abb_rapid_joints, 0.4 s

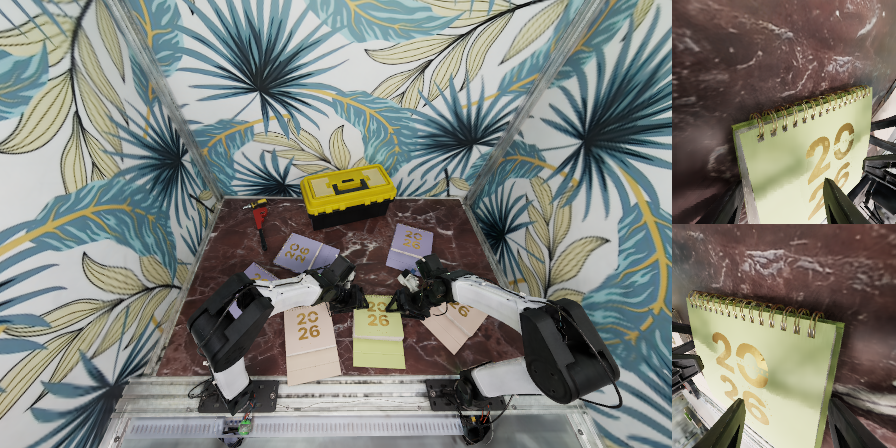R joints 15 87 41 -35 -34 22, 214 -145 33, -5 58 -81, -8 -82 -57, 60. L joints -45 104 57 -15 26 -49, 231 -28 30, -3 -60 -80, -2 -80 60, 58. Camera -35 58 797, 62 -2 -78, -1 -100 1
T_ROB_R: MoveAbsJ [15.4,87.0,40.6,-35.2,-34.3,21.7], vmax, fine, tool0;
T_ROB_R: g_MoveTo 60.2;
T_ROB_L: MoveAbsJ [-44.5,104.4,56.8,-14.7,25.6,-49.4], vmax, fine, tool0;
T_ROB_L: g_MoveTo 58.2;

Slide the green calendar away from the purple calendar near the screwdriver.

T_ROB_R: MoveAbsJ [15.6,85.4,40.4,-32.1,-32.3,23.0], vmax, fine, tool0;
T_ROB_R: g_MoveTo 60.5;
T_ROB_L: MoveAbsJ [-44.5,104.1,57.6,-15.1,27.0,-48.1], vmax, fine, tool0;
T_ROB_L: g_MoveTo 58.3;
